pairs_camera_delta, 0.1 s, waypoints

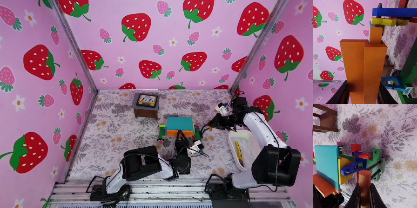R 311 119 827, -54 29 79, 82 40 42, 15. L 129 170 801, -1 -78 62, 2 62 78, 41. Camera 885, -1 -64 -77

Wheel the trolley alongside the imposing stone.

R: position x=+0 y=+0 z=+1 rotation rx=+0.1 ry=-0.1 rz=-0.5 grip=-15 | L: position x=+0 y=+0 z=-1 rotation rx=-0.1 ry=-0.2 rz=+0.3 grip=-4
